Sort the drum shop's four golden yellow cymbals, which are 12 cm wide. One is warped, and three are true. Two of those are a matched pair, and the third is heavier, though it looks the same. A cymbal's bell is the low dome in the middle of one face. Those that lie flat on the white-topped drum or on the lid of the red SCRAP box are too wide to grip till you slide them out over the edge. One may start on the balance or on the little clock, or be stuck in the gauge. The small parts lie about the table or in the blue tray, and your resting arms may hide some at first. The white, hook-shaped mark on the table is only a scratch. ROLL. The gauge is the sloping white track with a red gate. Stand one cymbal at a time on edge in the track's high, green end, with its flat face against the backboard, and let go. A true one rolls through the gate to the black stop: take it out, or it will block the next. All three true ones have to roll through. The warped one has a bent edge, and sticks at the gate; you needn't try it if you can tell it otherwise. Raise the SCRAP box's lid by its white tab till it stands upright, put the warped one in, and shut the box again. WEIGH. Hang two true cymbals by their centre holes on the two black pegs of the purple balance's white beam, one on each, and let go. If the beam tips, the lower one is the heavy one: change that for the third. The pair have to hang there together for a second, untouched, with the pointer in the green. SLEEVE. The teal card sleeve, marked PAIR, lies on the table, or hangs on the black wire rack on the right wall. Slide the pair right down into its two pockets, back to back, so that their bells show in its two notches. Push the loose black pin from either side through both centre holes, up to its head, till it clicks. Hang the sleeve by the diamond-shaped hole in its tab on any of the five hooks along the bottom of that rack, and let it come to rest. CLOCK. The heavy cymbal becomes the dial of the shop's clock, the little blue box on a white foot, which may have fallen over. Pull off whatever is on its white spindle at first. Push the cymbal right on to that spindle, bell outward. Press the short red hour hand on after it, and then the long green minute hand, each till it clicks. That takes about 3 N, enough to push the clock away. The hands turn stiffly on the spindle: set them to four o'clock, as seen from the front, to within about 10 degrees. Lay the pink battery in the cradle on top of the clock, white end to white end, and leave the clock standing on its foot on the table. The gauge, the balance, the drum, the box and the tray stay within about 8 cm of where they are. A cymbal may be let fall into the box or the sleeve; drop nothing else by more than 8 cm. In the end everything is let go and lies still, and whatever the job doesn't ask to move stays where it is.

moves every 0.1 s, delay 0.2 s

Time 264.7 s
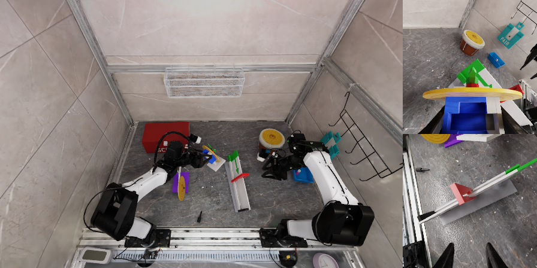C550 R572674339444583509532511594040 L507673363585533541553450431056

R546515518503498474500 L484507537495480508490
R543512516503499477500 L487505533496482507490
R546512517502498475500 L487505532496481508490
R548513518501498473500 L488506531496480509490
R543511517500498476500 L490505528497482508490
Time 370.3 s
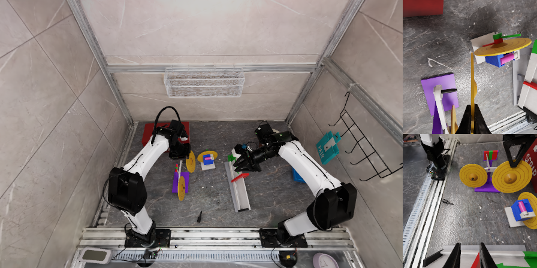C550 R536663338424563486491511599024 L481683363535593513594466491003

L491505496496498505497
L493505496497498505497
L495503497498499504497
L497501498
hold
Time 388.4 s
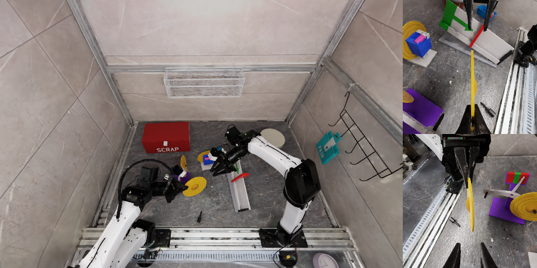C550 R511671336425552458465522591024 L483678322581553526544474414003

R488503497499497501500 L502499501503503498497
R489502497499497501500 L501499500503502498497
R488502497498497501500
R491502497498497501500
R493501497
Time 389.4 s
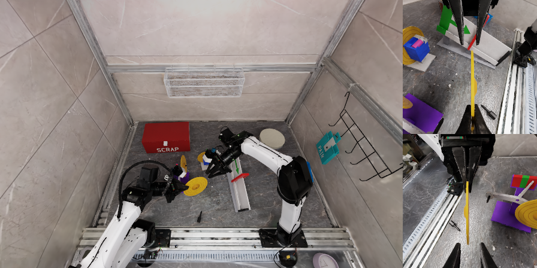C550 R506673335427551454461524589024 L483678322583550525541476412003

R499500498
hold
hold
hold
hold
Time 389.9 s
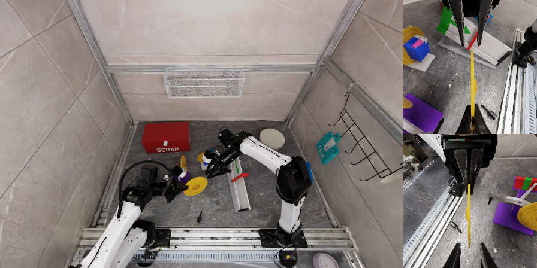C550 R506673334427550453460525588024 L483678322583550525541476412003

R499500500
R497501501
R492502500501501501500
R488503500
R486505497
R489507496
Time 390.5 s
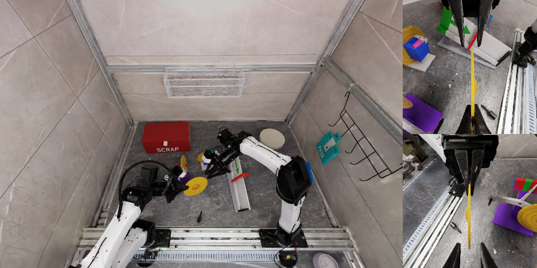C550 R505673334427550453459524588024 L483678322583550525541476412003

R492509495
R495507496
R496505496500501499500
R496503495
R497503495
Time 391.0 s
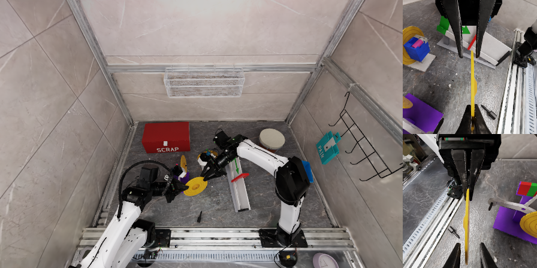C550 R500676332427549452459524588024 L483678322583550525541476412003

R499504495
R500503496
R501500498
R501498499
R501497499
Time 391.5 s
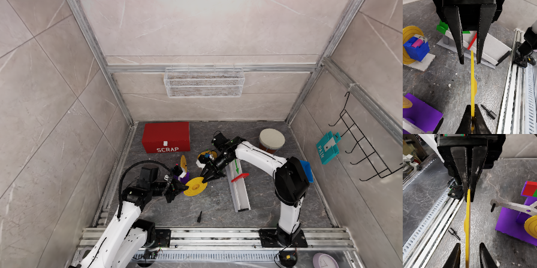C550 R499678331428549451458525587024 L483678322583550525541475412003

R502497499
R502497499501501499476
R502497499501501499476
R501498499501500499492
R501498500
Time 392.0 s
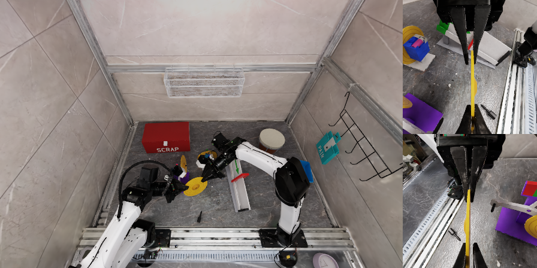C550 R499677330428549452459525588003 L483678323583550525542475413003

hold
hold
hold
hold
hold
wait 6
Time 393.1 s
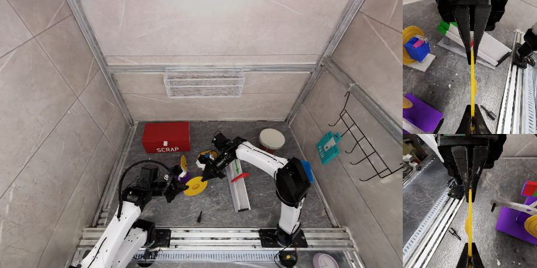C550 R499677330428550452459525588003 L483678323583549525541475413003

hold
L500501500500500501522
L500501500500500501522
L500501500499500501516
R498499501
R497499502501500503498 L500499498
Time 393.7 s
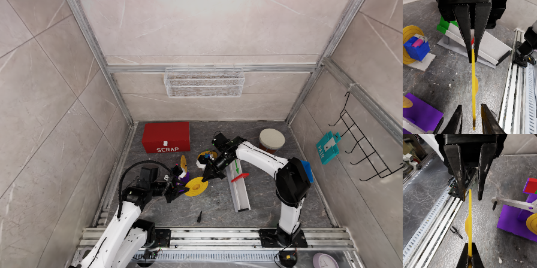C550 R500677330429551452460527588003 L483679322583551525541476412024

R497499502501500503498 L500498496499502499500
R498499501501500503498 L496497493
L493495490498503499500
L490489490499503499500
L489485491500503498500
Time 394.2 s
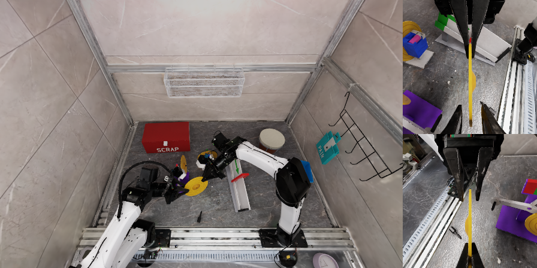C550 R500677330428551453460525588003 L482680321582552523541475412024

R501500498 L489483491501503497500
L489484490501503497500
R500500501498502500498 L490484493501502497500
R499500503498503499498 L490484497501501497500
R503499508497510495498 L494487500500500496500
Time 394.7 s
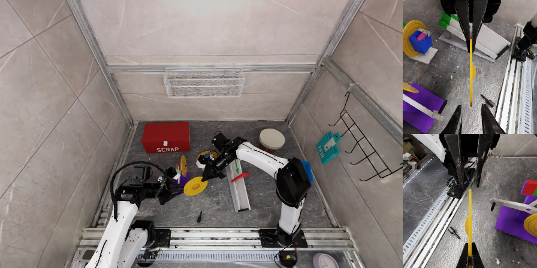C550 R500677330428551453459524588003 L476676319581553525542477412024

R508498512496516492498 L497489500499500496500
R516496513495521489498 L501491499499501496500
R521496515495525486498 L502491499500501496500
R525498518495528485498 L502492500500501496500
R525500519495529483498 L502492500500500496500
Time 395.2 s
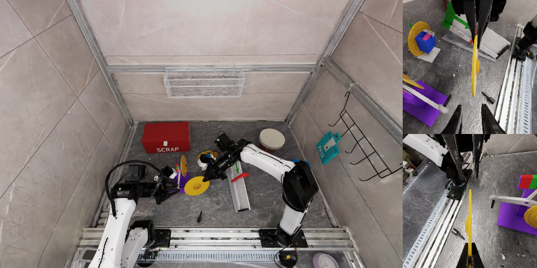C550 R502675330425552459471531591003 L474675320581553525542477412024

R525501521495529483498 L502492500500500496500
R524502523495529483498 L502493500500500497500
R526503523495530483498 L501494500
R526503523495530483498 L501497500
R527502524496531482498
